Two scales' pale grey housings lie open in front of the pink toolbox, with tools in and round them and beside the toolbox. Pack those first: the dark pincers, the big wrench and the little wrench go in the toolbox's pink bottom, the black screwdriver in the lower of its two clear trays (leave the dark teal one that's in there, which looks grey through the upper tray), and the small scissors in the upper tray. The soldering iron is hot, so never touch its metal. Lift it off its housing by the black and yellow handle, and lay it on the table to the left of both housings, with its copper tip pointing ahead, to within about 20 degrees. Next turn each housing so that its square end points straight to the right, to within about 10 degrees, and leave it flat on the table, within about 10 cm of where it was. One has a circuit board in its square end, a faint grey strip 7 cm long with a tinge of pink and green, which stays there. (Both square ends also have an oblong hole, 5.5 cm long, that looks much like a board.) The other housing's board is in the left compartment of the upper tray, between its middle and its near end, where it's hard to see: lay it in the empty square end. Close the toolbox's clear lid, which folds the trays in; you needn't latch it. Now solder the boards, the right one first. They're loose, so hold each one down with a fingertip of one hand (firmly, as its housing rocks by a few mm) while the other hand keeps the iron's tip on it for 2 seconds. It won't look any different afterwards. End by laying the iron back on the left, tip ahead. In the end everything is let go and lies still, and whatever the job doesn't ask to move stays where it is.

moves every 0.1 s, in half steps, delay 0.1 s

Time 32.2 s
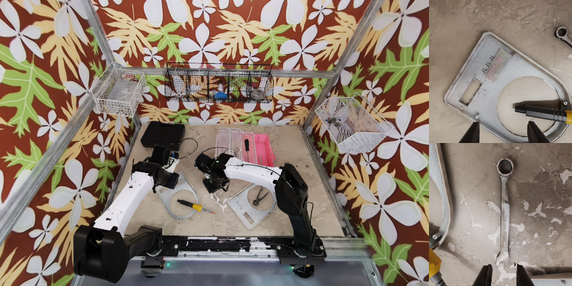C551 R503698346489599511583503555020 L454685348512594532594500467045

R509538511501504492500
R510534509501504492500
R508522507
R505508504
hold
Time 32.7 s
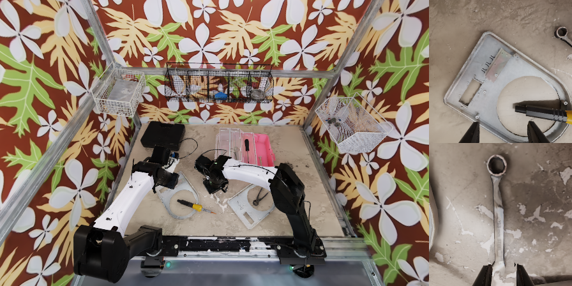C551 R504703347493599511584500554020 L454685348512594532594500467045

hold
hold
hold
R492510504499498502518
R486524510499496502518
R477548520499494502510
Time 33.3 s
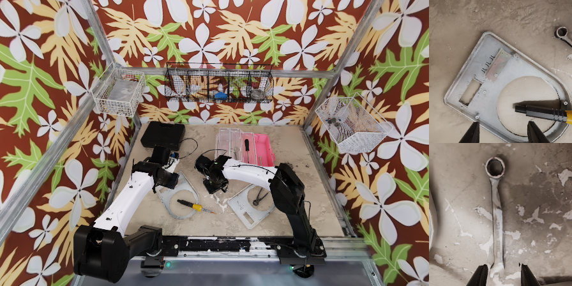C551 R504703347493599512585499553033 L454685348512594532594500467045

R468566525498490499500
R472560522499490502500
R473540516501492504500
R478514510502492507500
R483506507502494507500
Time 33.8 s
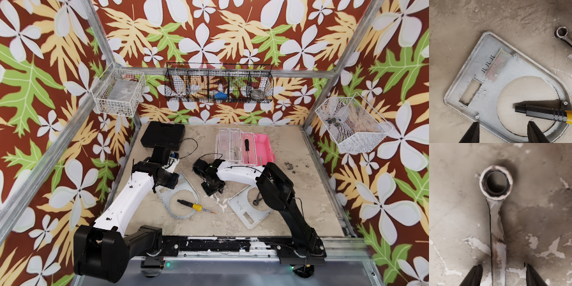C551 R501715350495599511584498554038 L454685348512594532594500467045

R489506503501494504500
R492506499499494504500
R495508496497494501500
R497508495497494501500
R499508496498494499500
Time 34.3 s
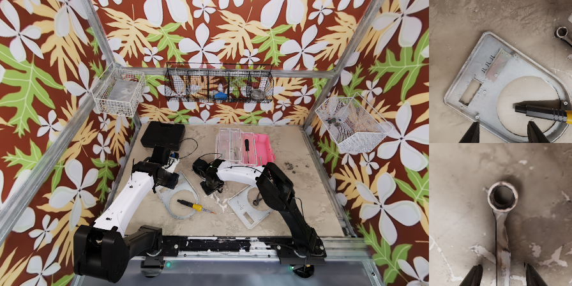C551 R500715352492599513584499555038 L454685348512594532594500467045

R499508496496494499500
R497504495
R497504497
R499502497
hold
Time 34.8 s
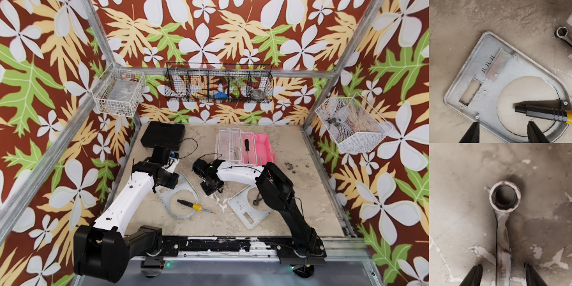C551 R500715351493599512583499556038 L454685348512594532594500467045

hold
hold
hold
hold
hold
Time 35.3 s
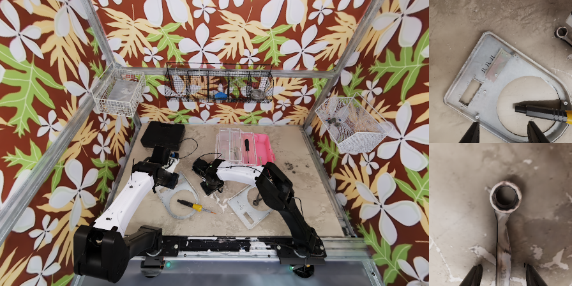C551 R500715351493599512582499557038 L454685348512594532594500467045

R501502498500502500462
R501502498500502500462
R502502501502502501484
R504502501502502501484
R504502501500502500484
R504484499
R503464499
R503434499
R500402500
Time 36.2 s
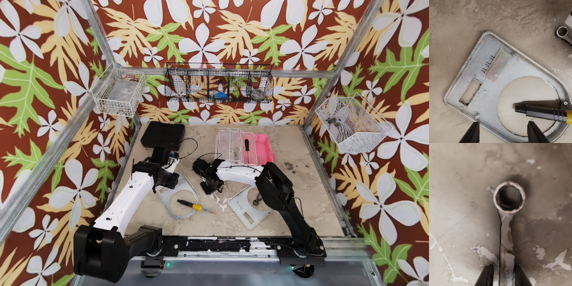C551 R500715351493599510582500557018 L454685348512594532594500467045

R496408505
R494424506506500506490
R499444504504500506490
R499448504506500506490
R494426506508500509490
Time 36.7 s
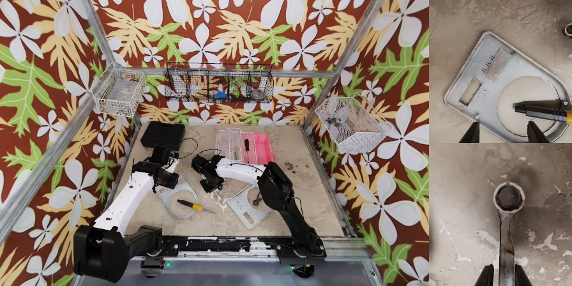C551 R500710351496600508582499557018 L454685348512594532594500467045

R491404508508500509490
R492352512510502509490
R494314513510502509490
R527302521507508511490
R565312528506514508490
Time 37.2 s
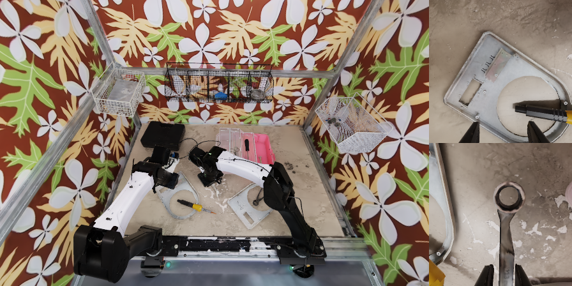C551 R497693353492599511582501557018 L454685348512594532594500467045

R611352539501522503490
R636376554501528504490
R644402562501530509490
R641412566504528512490
R635434568504528514490
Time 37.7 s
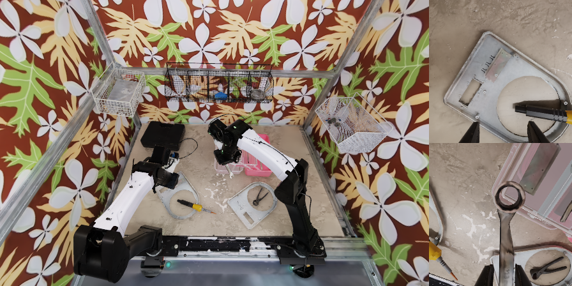C551 R518670366491599514592503539018 L454685348512594532594500467045

R633456569502526513490
R629488568496526511490
R625508569493524508490
R615528567492522506490
R608550567488522504490
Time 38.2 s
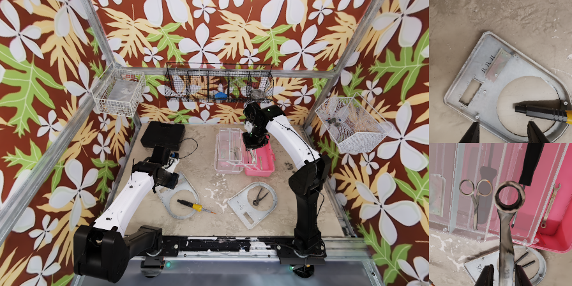C551 R549666382490598514599508515018 L454685348512594532594500467045

R603574572485520501490
R599584575483520501490
R584586566485516499490
R567586552487512500490
R534568526491504501490
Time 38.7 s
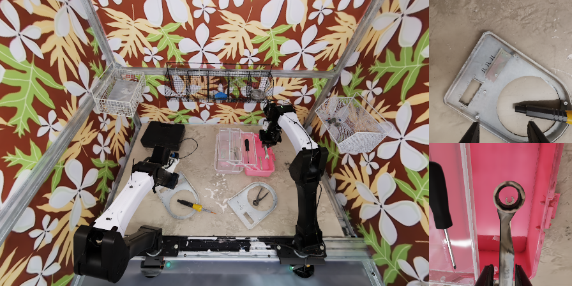C551 R572684396494600503600506494018 L454685348512594532594500467045

R507550517
R490522511
R489508507503496503490
R489496507506496502490
R489494507503496503490
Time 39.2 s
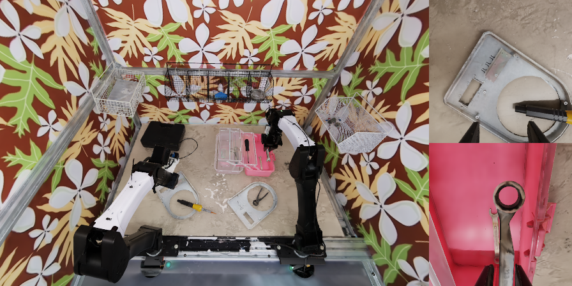C551 R576693398494600499599506491018 L454685348512594532594500467045

R490494505
R491492503
R491494501
R494496500
R496498501
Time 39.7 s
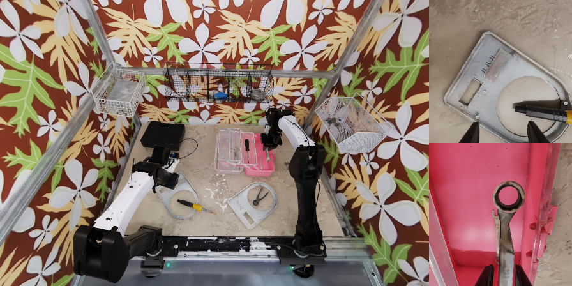C551 R575693399493600500600507493018 L454685348512594532594500467045

hold
hold
R501504498
R501504496
R501504498
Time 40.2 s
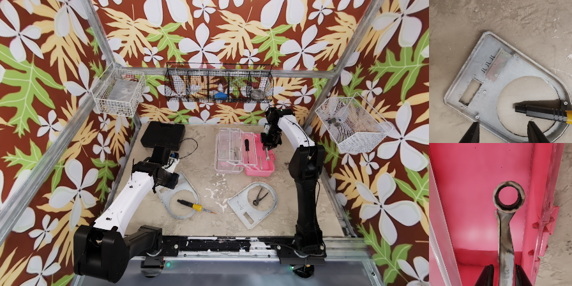C551 R575692399493600501600507493018 L454685348512594532594500467045

R501504498
R501504498
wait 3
R498518499
R496534499
R494558500
R489570507504498499490
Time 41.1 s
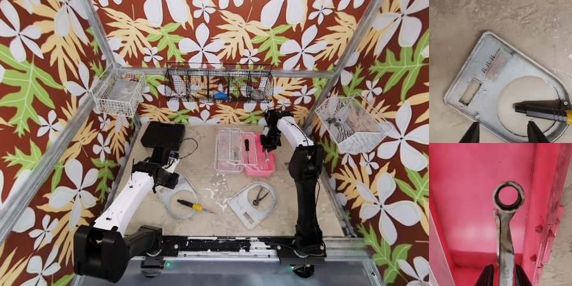C551 R575696398493600497600507493018 L454685348512594532594500467045

R489560513508498501490
R489546520512500502490
R492526523512500502490
R496514520512502502490
R497504516510502501490
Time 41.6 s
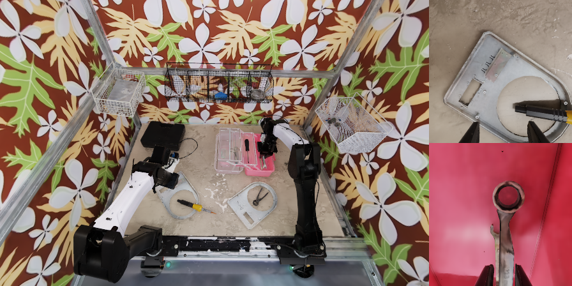C551 R574708397493600497600506495018 L454685348512594532594500467045

R497502509506502500490
R497494508
R497492508
R498492506
R498492506
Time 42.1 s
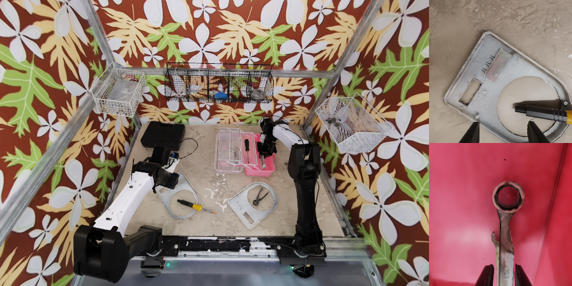C551 R573709398493600499600507495018 L454685348512594532594500467045

R498492506
R499494504
R501494503
R502494501
R502494501
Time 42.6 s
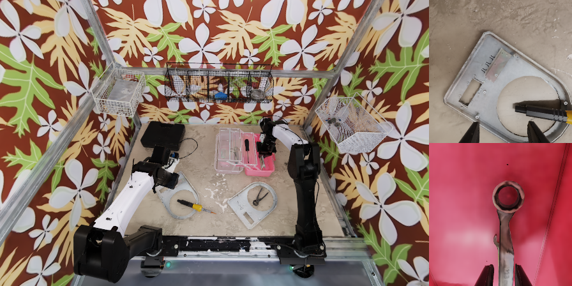C551 R573709399493600500600507495018 L454685348512594532594500467045

R502492501
R502492501
R502492501
R502492501502500501514
R502492501502500501511
R500492500502500501509
R500496500
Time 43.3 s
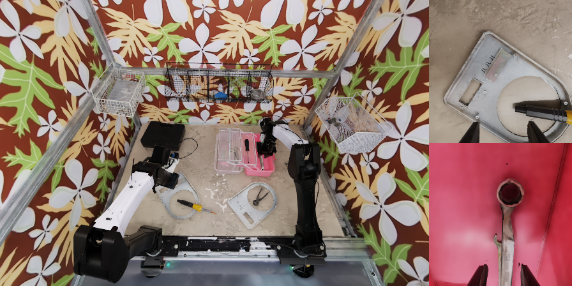C551 R573709399493600500600507494028 L454685348512594532594500467045

hold
R503506499
R502488501
R502470501
R503432497
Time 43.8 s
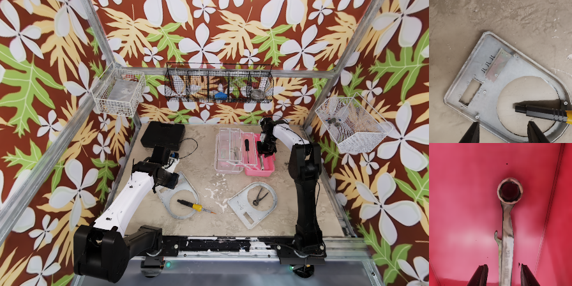C551 R573708398493600501600507494028 L454685348512594532594500467045

R503400492500502500500
R497380459501510498500
R489372425499518496500
R480392382498530493500
R471418364497538489500
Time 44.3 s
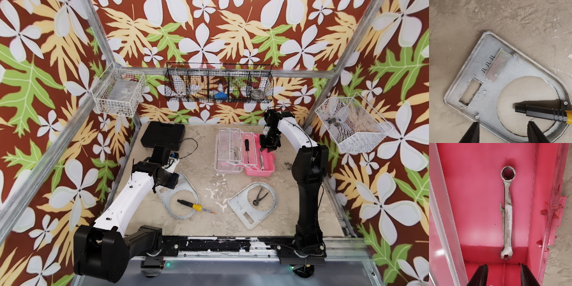C551 R572688394493600505599508489028 L454685348512594532594500467045

R469468351497544489500
R471498360500550487500
R473536371504552489500
R472554387510552489500
R472574400514552490500
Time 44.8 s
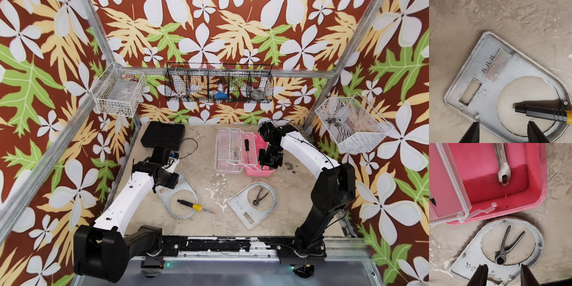C551 R565683360500600502595500468028 L454685348512594532594500467045

R471582408516552490500
R473582422519550494500
R475578430519548494500
R480558458518540496500
R484540480516532497500
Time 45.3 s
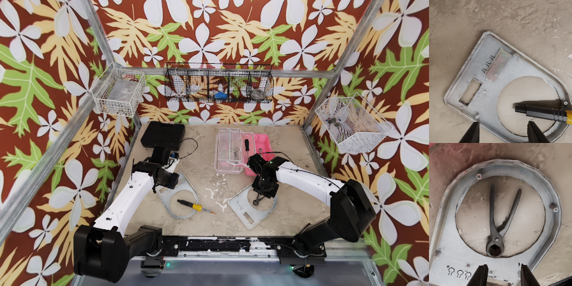C551 R560699336507600505585497447028 L454685348512594532594500467045

R491518503515524499500
R497508509511516497500
R503504511508510496500
R506504508504504495500
R506504506502502494500
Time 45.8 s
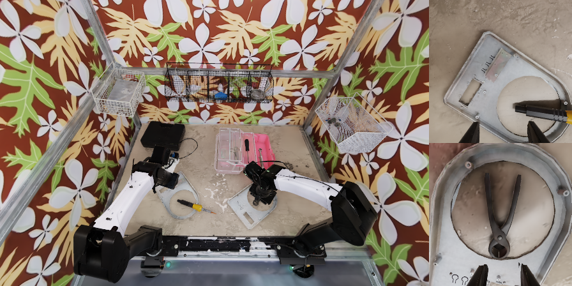C551 R557702334507599510578501437028 L454685348512594532594500467045

R507504504502502494500
R508504503502500494500
R506504502
R504504499
R503504499
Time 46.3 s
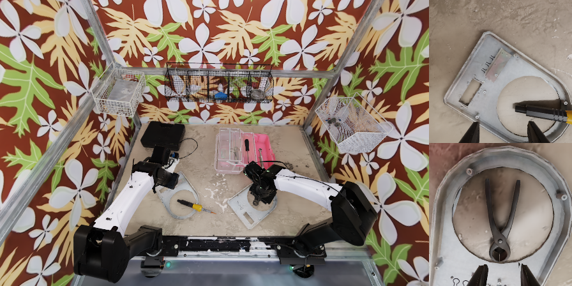C551 R558702335508599512577501437028 L454685348512594532594500467045

R501504498
R501504498
R499504497
R499504497
hold
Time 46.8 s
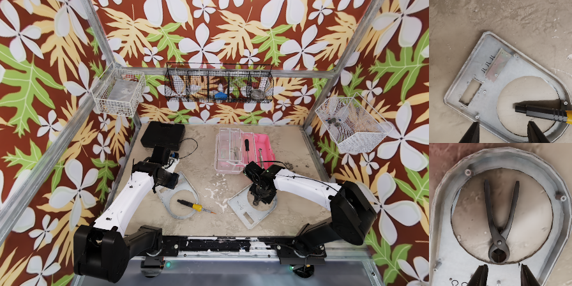C551 R558702335509599512578500437028 L454685348512594532594500467045

hold
hold
hold
R501514504500502500518
R502528507498504499518
R503550511498508499510
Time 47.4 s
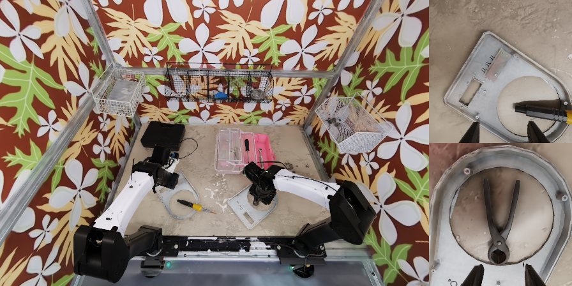C551 R558704335510599511578499437040 L454685348512594532594500467045

R503564516500510500500
R501556517503510503500
R498542518504508506500
R494522519506506506500
R493514515504504506500
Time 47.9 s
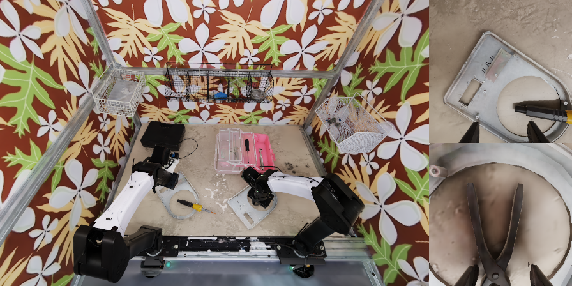C551 R559714335512599509576497435045 L454685348512594532594500467045

R495508509503504503500
R498504506
R501502504
R500502506
R501502504
R501502504
R501502504
R501502504
R499502504
R501502504
R501502504
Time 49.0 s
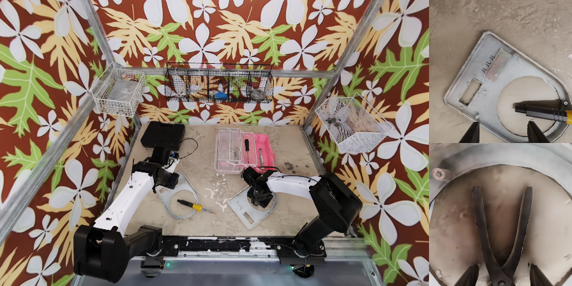C551 R559715336511599510576498435045 L454685348512594532594500467045

R501502504
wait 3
R501502503500502500460
R501502503500502500460
R503500497498502499476
R503500497498500499477
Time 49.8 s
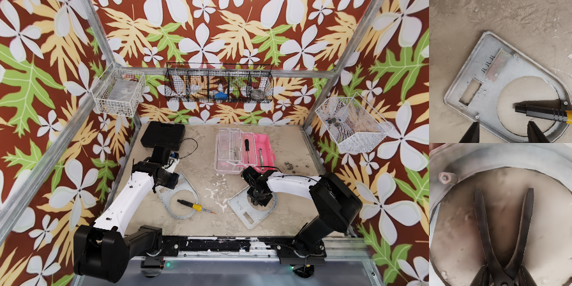C551 R558716337509599511575500434024 L454685348512594532594500467045

R503500497498500499477
R503500497498500499477
R503482497
R503464497
R505424504498498499490
R501384517499494502490
R503350549502482507490
R512338565497470508490
R525346571491458508490
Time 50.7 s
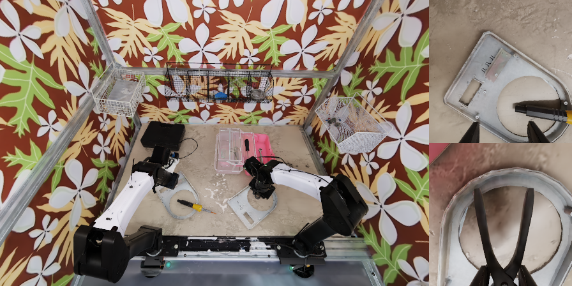C551 R559701343509599510575500433024 L454685348512594532594500467045

R530354569485448506490
R533390578481436506490
R533420591479426508490
R534476602480420510490
R530518607484418516490
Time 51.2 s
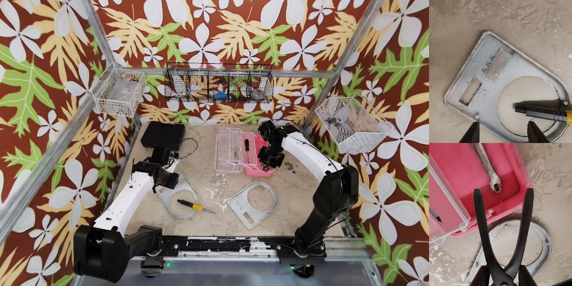C551 R567678367503600508588501452024 L454685348512594532594500467045

R518556590488424517490
R509572581494432519490
R495552559501446517490
R486528550510458516490
R477496537514470515490
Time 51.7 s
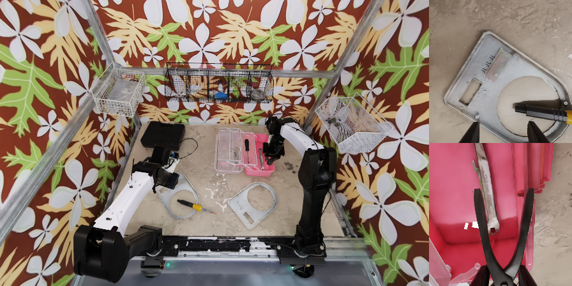C551 R576693382498600494599501483024 L454685348512594532594500467045

R476484528513480513490
R479484520510486509490
R480482516508490509490
R480482516508490509490
R480480516510492509490
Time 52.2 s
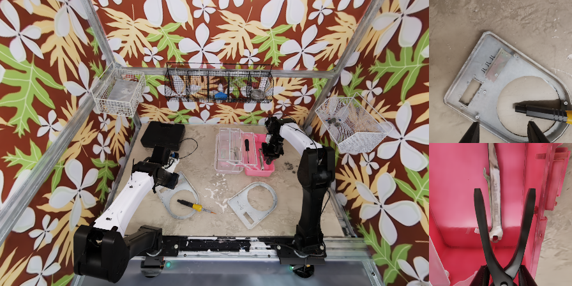C551 R575695384496600496599504491024 L454685348512594532594500467045

R484482511508494507490
R490488505504496506490
R495490503
R495490503
R497492501
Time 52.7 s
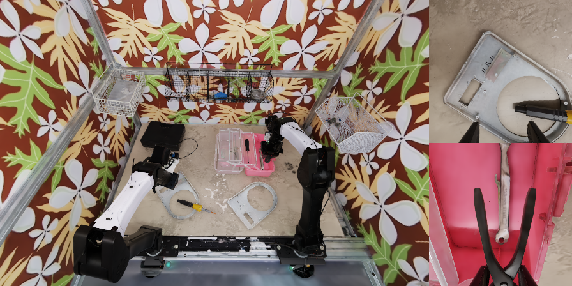C551 R573693386492600499600508494024 L454685348512594532594500467045

R500494500
R500494500
R500494500
R500494500
R500494500
R500494500
R500494500
R500494500
R500494500
R500496500
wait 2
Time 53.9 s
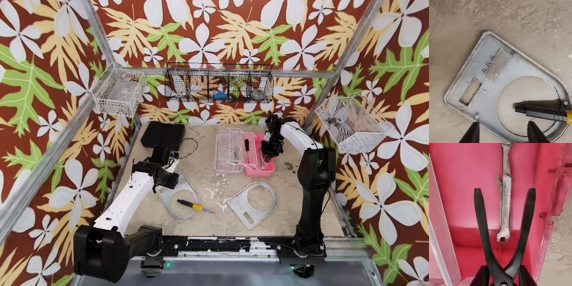C551 R573692386492600500599508494024 L454685348512594532594500467045

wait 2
R498518499
R496534499
R495562496499502497490
R494582494
R494580498
